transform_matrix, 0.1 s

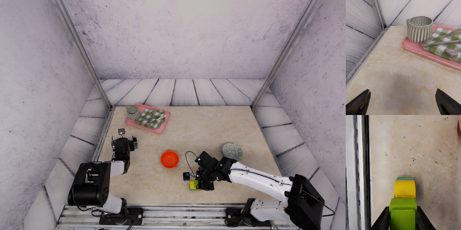R 136 -72 82, -3 35 -94, 100 2 -2, 31. L 386 351 97, 87 26 -42, 25 -96 -8, 88. Camera -95 51 895, 65 1 -76, 1 -100 0
right matrix: -0.007 1.000 -0.027 0.136 0.936 0.016 0.351 -0.072 0.352 -0.023 -0.936 0.082; gripper: 0.031
left matrix: 0.428 0.250 0.868 0.386 0.034 -0.965 0.261 0.351 0.903 -0.082 -0.421 0.097; gripper: 0.088

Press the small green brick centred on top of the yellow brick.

right matrix: -0.008 1.000 -0.001 0.140 0.931 0.008 0.365 -0.069 0.365 0.002 -0.931 0.088; gripper: 0.000
left matrix: 0.427 0.251 0.869 0.386 0.034 -0.964 0.262 0.351 0.904 -0.082 -0.421 0.097
